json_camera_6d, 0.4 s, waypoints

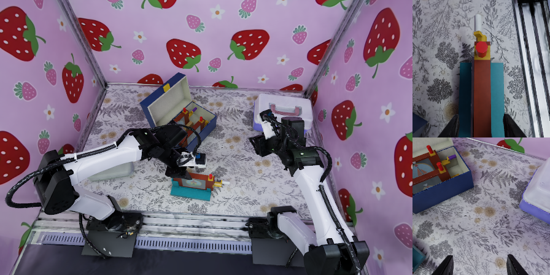R 191 1 824, -35 -23 91, 91 -32 27, 52. L -61 127 827, 52 53 67, -15 83 -54, 43. Camera 911, 1 -56 -83
{"right": {"position": [0.191, 0.001, 0.824], "rotation": [-0.229, -0.919, -0.321, 0.908, -0.320, 0.270], "gripper": 0.052}, "left": {"position": [-0.061, 0.127, 0.827], "rotation": [0.840, -0.187, -0.509, -0.146, 0.826, -0.545], "gripper": 0.043}}

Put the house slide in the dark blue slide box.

{"right": {"position": [0.197, -0.029, 0.817], "rotation": [-0.185, -0.889, -0.420, 0.932, -0.294, 0.213], "gripper": 0.052}, "left": {"position": [-0.061, 0.127, 0.827], "rotation": [0.841, -0.189, -0.508, -0.143, 0.827, -0.544], "gripper": 0.044}}
